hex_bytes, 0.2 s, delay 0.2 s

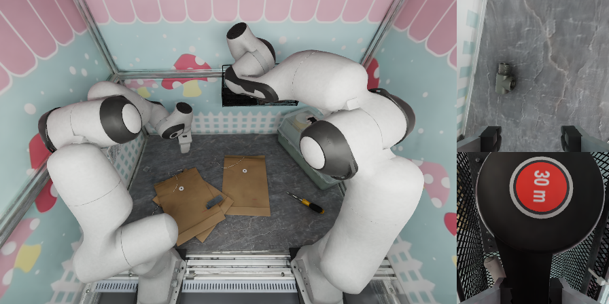R 119 461 779, 34 86 38, -3 -40 92, 25. L -275 772 712, -29 94 18, 33 28 -90, 49. Camera 887, -1 78 63, 100 1 0

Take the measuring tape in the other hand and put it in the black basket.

8027FE8058018147FAFFF8077A582F7EF7D780354E
